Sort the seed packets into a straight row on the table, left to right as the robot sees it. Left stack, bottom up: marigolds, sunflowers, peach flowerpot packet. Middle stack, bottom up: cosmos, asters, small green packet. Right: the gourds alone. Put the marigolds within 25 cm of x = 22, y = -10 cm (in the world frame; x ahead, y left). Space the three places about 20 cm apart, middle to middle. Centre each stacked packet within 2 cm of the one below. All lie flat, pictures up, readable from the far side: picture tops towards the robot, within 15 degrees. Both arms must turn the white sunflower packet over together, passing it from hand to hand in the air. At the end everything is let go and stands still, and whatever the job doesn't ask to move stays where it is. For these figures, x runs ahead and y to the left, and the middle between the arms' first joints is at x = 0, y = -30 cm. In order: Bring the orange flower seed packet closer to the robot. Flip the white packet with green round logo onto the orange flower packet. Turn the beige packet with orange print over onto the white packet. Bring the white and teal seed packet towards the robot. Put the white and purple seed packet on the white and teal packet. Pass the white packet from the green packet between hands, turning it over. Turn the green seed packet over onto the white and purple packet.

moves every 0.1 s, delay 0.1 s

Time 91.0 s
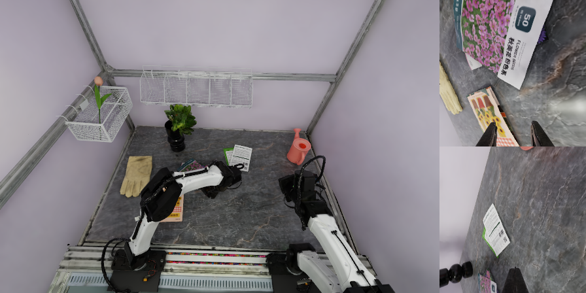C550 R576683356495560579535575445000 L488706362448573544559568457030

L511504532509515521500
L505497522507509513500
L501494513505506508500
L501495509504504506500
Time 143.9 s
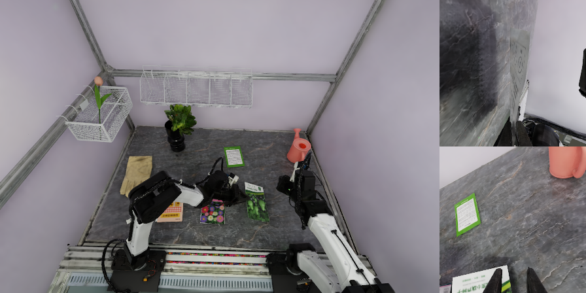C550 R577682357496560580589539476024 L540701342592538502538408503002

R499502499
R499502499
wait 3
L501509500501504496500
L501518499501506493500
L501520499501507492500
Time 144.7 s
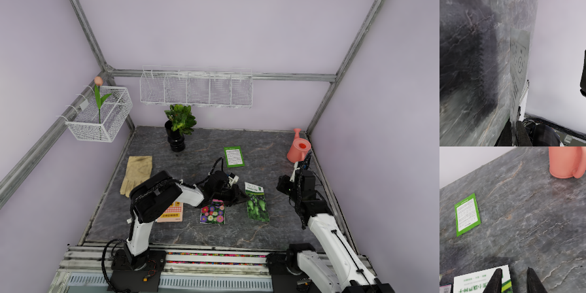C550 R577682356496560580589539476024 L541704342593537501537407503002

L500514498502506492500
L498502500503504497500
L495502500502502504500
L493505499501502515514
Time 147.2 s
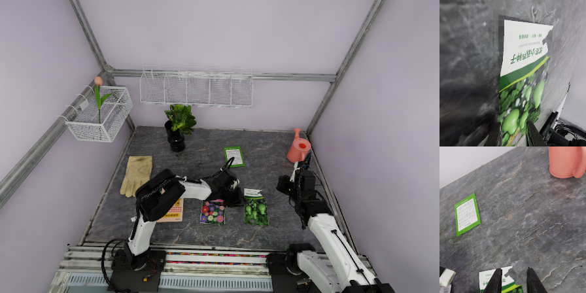C550 R576682357495561579588540475024 L538715342575566497566425499020

R459523537497515524510 L475486506501497500500
R451526549498524533510 L471475513501494500500
R446519558500532540514 L470477540501484500495
R444507567504537544510 L470487561500475502495
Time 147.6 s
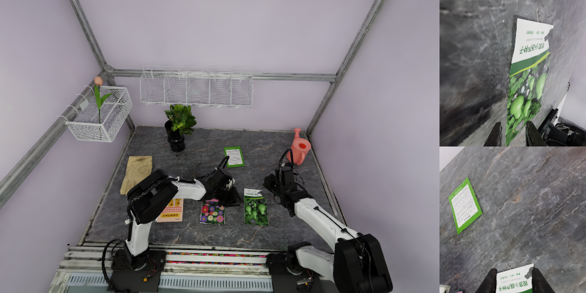C550 R558702367490572569569555453039 L530708347576565504565424502018

R444497574507540545507 L472501578499468503491
R443499574506540545500 L477504586498465503493
R451499564505533538500 L483506591498464502493
R460499554504527531500 L484509591498464501500
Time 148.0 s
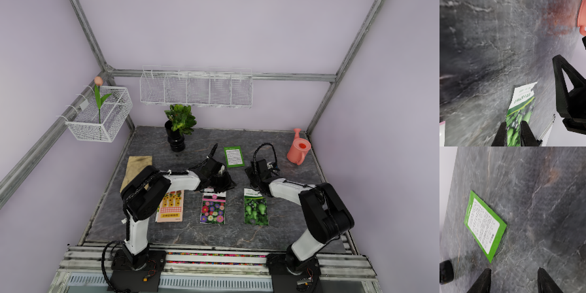C550 R542707385488568572531572437043 L525706368571566525563425519008

R478494535504519521500 L483511591498464500492
R490491521504513512500 L481511591498464500495
R498491510503508506500 L481511591498465499500
R499492508503505502500 L481512590498466498500
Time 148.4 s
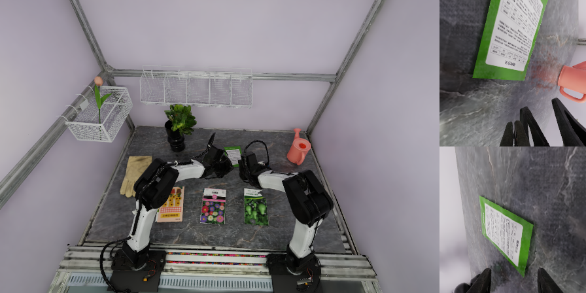C550 R536708392487566574510575435043 L524706396560564547553423537000

R499492508503503501500 L483515587497468498500
R499492507503502500500 L485517584497470498500
R499494506503502500500 L487520569496476499500
R499498503 L488522554495481500500
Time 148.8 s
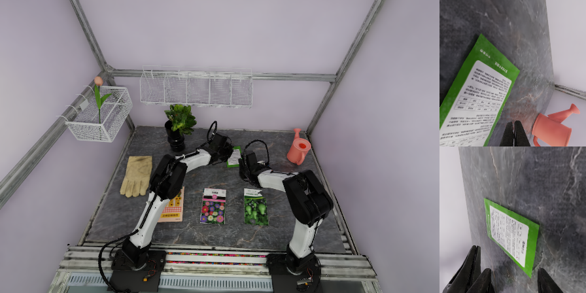C550 R536705394488563576507577437043 L525704425548559565536419547000

L487524530494487502500
L486524515494491502500
L485525504493493503500
L488522504495495502500
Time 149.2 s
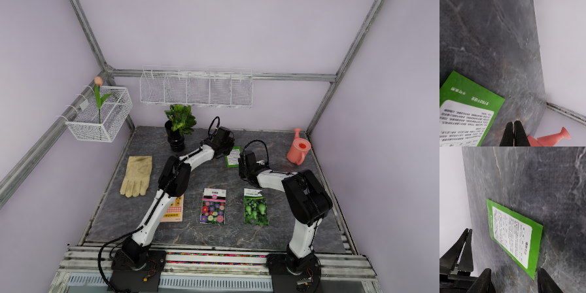C550 R536706394489563577507578437043 L525705429543561566534421551000

L489519505496495502500
L490517506497496501500
L491516506497497501500
L492512504498498501500
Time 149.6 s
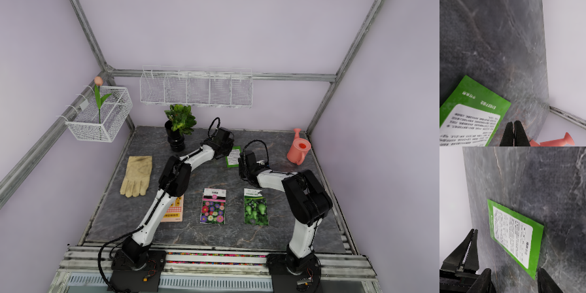C550 R536706394489563577507578437043 L523709430541563566534422553000

L496506503
hold
L503496500
L503497499
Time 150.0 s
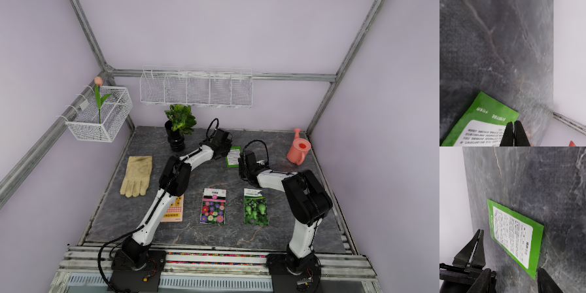C550 R536706394489563577507578437043 L521710431539564566533423555000

L503499499
L503499499
L502499499
L502499499
L502499499
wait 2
R502512502 L498507502501500499505
R504524504499501499500 L496514504
R504530505 L496521503
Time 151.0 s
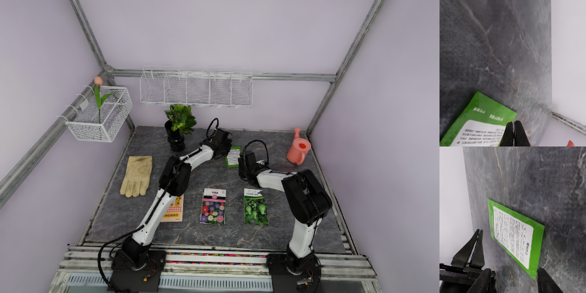C550 R536707395489563577507578438043 L522710432540563567533422554000

R503530503 L497525502
R504518503 L495528499
R504509503 L494528497
R504504502 L494521497
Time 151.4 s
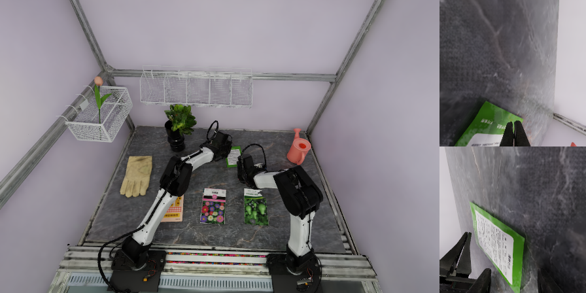C550 R535715396489564576507577437043 L521716431540563567532422554000

R505504500 L496512499
R505505501 L496509500
R505505503 L495510499
R505506508 L495510499
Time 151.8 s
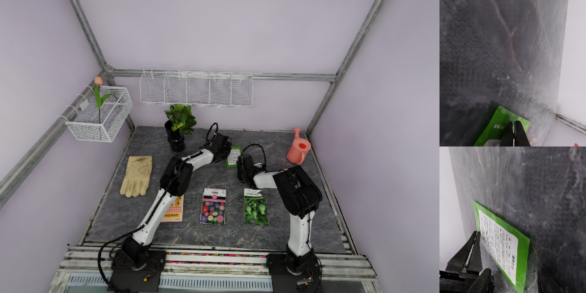C550 R535715397489563577507578437043 L522716431540562568532421553000

R503504514 L495510498
R502503518 L495510498
R501504518 L496509498
R502507509498499499495 L496508498497500502500
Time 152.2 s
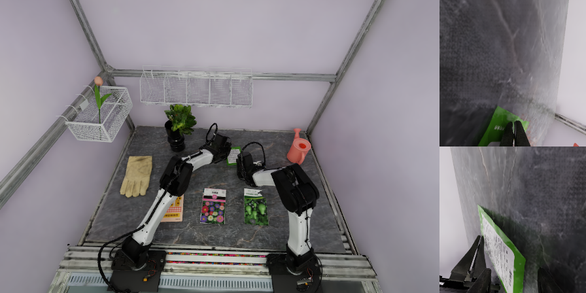C550 R535715402490562578506579439043 L521717432541561568531421552000

R504510501498499499495 L496508497497500502500
R505513495497499499490 L497508497497500502500
R505515492498499499490 L497508497497500502500
R505517490498499499490 L497507497498500502500
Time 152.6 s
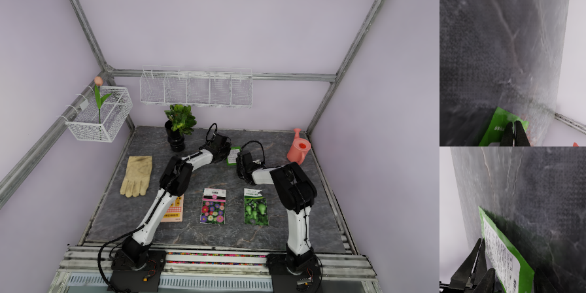C550 R535716402490562578506579439030 L521717432542561568531421552000

R505517490498499499490 L497507497497500502500
R504515491497499499490 L497497498498500502500
R504514493497499499490 L497487498498499502500
R504512493497499499490 L487469497499498502500
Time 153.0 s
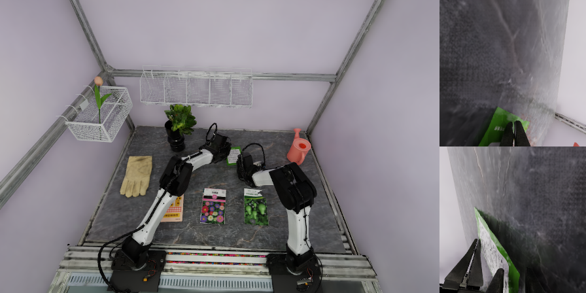C550 R535717401489561578506579439017 L521717432541562567532421553000

R503511494497499499492 L477453495500498503500
R503500495500500499493 L469442495502497502500
R503491496503500500494 L468432498504497501500
R503476499508500500495 L484433504509498498500
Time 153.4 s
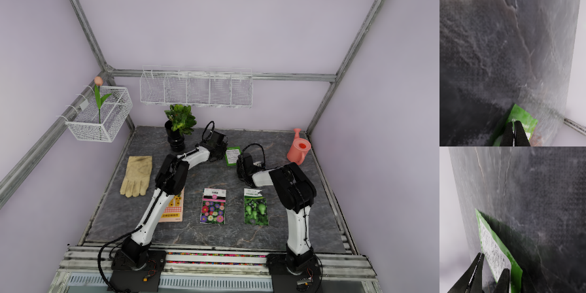C550 R535716402489558580505581442009 L511715428534571562536429561000

R504464502511500500495 L499437507511500496500
R503459507513500500495 L509447506511501495500
R503459512513500500495 L511455505510501495500
R503476507508500499500 L511455506511501495500
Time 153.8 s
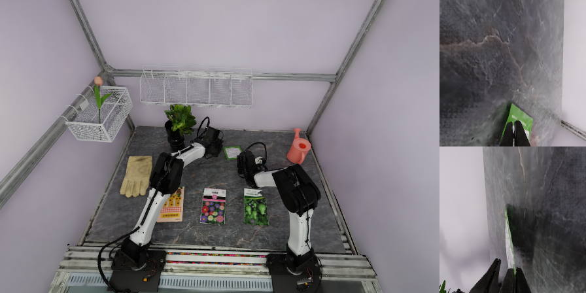C550 R535706405487548587504588452003 L507711428533571562537430561000

R502479505507501500500 L512455507511501495500
R503481505506501501500 L511455508511501495500
R503482504505501501505 L509461508510500495500
R503483503505501501500 L508473506507500496500
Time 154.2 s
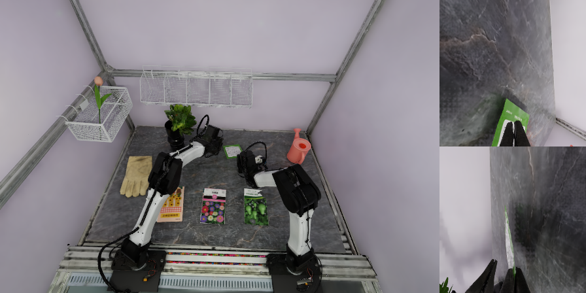C550 R534705405487546588505589454002 L509701430536565567534424555000

R503484503505501500500 L506489503504500498500
R503485503504501500500 L503501501
R503487502503501500500 L500506500
R503492501 L499506500
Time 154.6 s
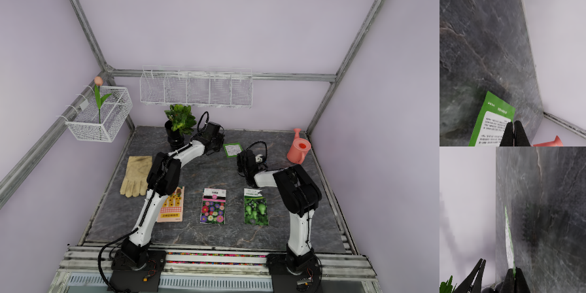C550 R535701406487543589505590457002 L510698430537562569533422553000

R502497501 L499506500
L499506500
R500503499 L499506500
R500503499 L499506500
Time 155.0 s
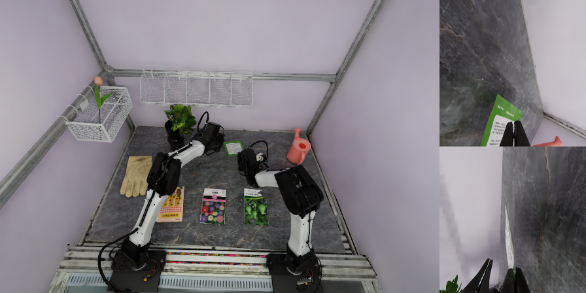C550 R535701406488543590505591458002 L510698430537562569533422553000

R500503499 L499506500
R500503499 L499506500
R500503499 L499506500
R500503499 L499506500
R500503499 L499506500
R500502499 L499505500
R500502500 L500505500
R500502500 L500505500
L500505500
L500502500
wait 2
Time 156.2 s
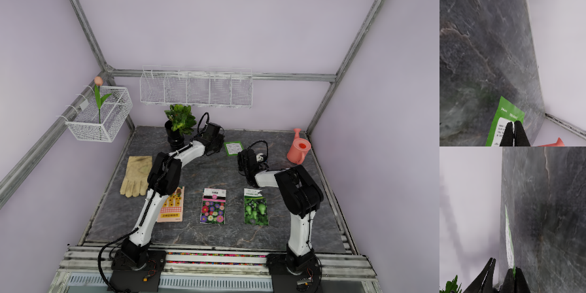C550 R535701406488543590505590458002 L510700430537563568533422554000

hold
hold
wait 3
L500497484500499500500
L500494469500497500500
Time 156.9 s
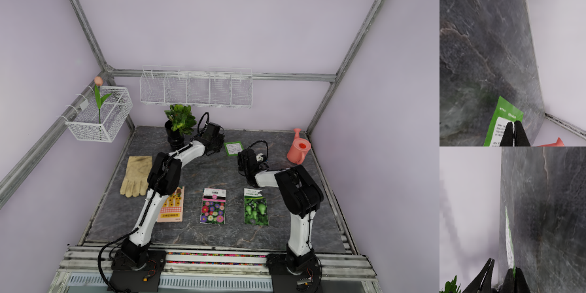C550 R535701406488543589505590457002 L510700430537563568533423554000

L492489445501496502500
L489468434506495501500
L479450434512495501500
L470444441515494501500
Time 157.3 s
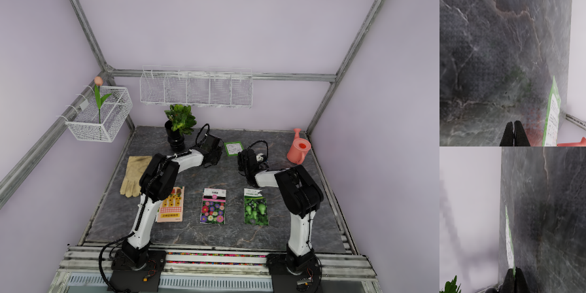C550 R535701406488543589505590457002 L504703404530569565537428559000

R493486492499498493500 L458451446515493503500
R487472484499495486500 L451462447512492504500
R476454470498489472500 L444470449510492506500
R466436461500484462500 L442473449509493506500
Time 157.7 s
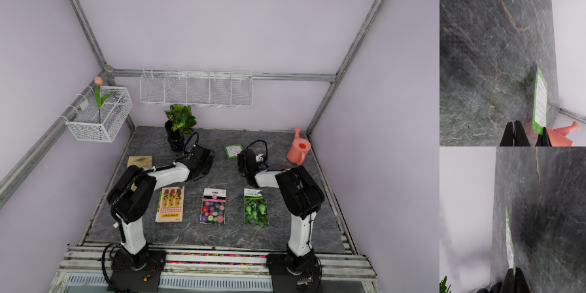C550 R531696401489549587522586454002 L488693386522565573537425555000

R462438451500479449500 L437475452508494507500
R467454443499477439500 L433478454507495508500
R477479438498476431500 L426482458505495509500
R484491437498475427500 L424487458503496510500
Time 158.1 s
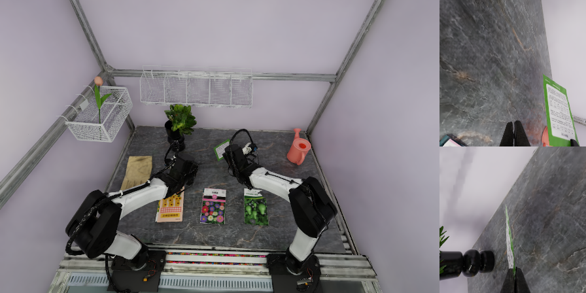C550 R516680387489551585565568467002 L470686374516560578536423552000

R489494439501474427500 L423492459501497509500
R491489442504473428500 L425497459499499508500
R492487444507473430500 L435502465497501506500
R492487446510472431500 L447506469496503505500
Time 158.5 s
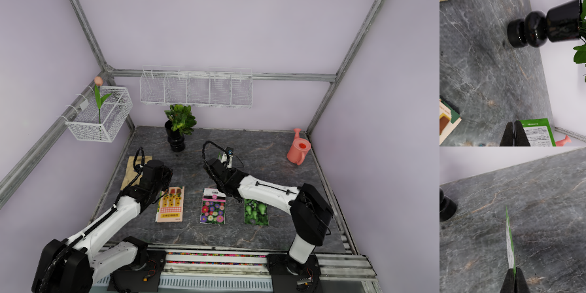C550 R508681368500557583600508495002 L442679365504556583534422552000

R492491447512472431500 L474510479495506503500
R492496448514472431500 L495513485495508502500
R492506448516473431500 L508512490496509501500
R492518448518474430500 L508510493498507501500
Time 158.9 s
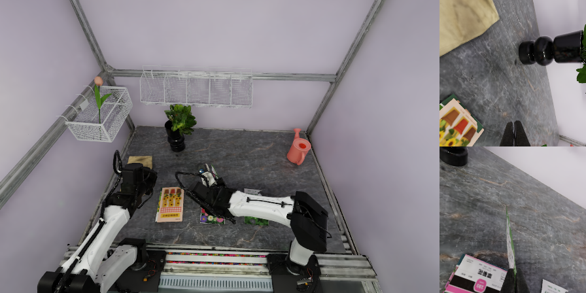C550 R500679351503546589581448525002 L434680362503559581536424554000

R493533448520476431500 L505508494499505501500
R492539449522477434500 L504507495499504501500
R492538459521482447500 L503503496
R493534468519486460500 L502499498
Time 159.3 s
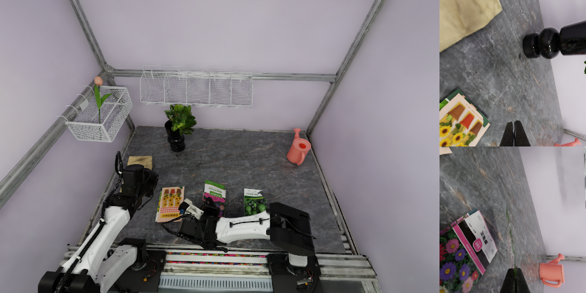C550 R495694333501532595521407531002 L435682360506561579539425554000

R496516483515493477500
R500502493511497489500
R501493498508499496500
R502492499507500499500
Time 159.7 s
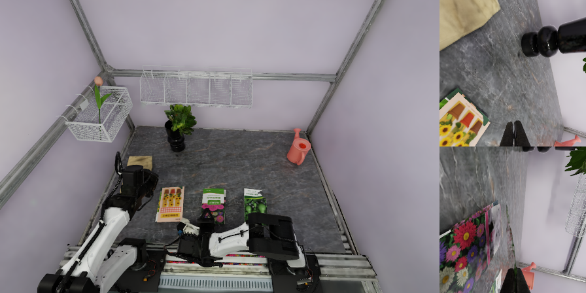C550 R493699330500524597501403524002 L435682360507560580539425553000

R503494498505500499500
R503494498505500499500
R502495498504500500500
R501496498
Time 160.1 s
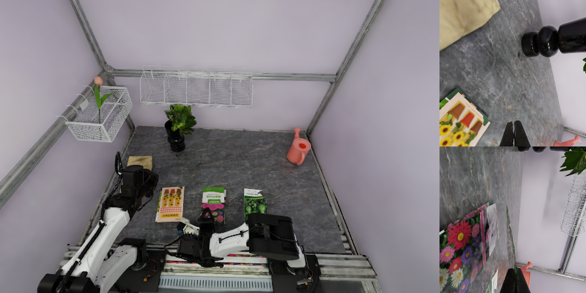C550 R494698329500520598499402520002 L435682360507560580539425553000

R500497499
R500498499
hold
hold
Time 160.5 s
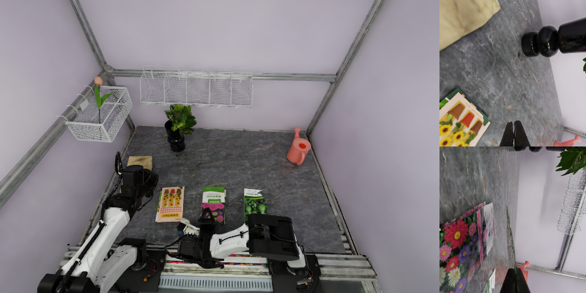C550 R494698329500519598500402519002 L435682360507560580539425553000

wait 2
R500507498498501500500
R501514497497503500500
R500518496497503500500
R499522497497502499500
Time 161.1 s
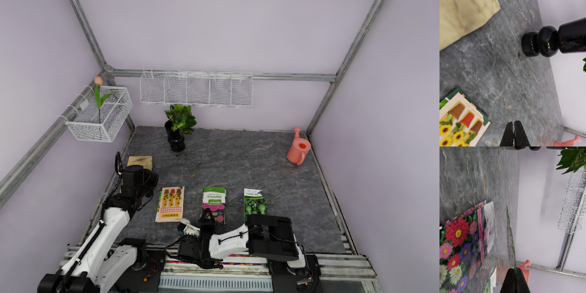C550 R494699328501520598502402520002 L435682360507560580539425553000

R502522497494501498500
R501520497490501498500
R499523495476501499514
R498527492464500499500
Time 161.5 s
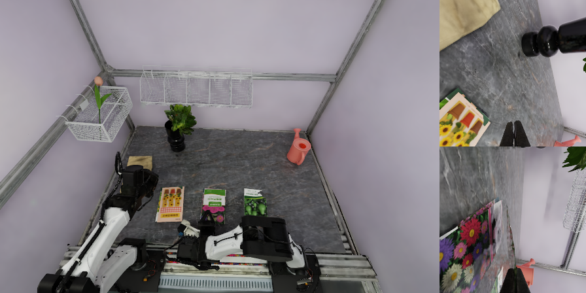C550 R494703328502525597502403525006 L435682360507560580539425553000

R499529492458500499511
R500526493457501499500
R499519495468500499507
R498515494479499498506
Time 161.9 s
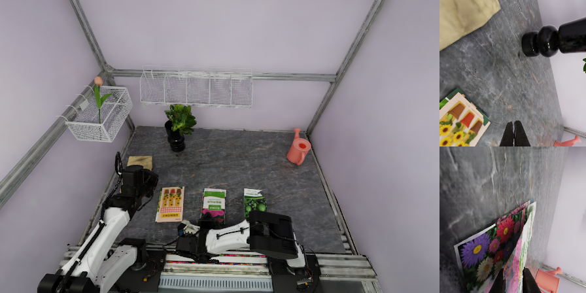C550 R494709327503558581504418558020 L435682360507560580539425553000

R499511493487498498500
R499506495492499498500
R499503497494499499500
R498502498495500499500
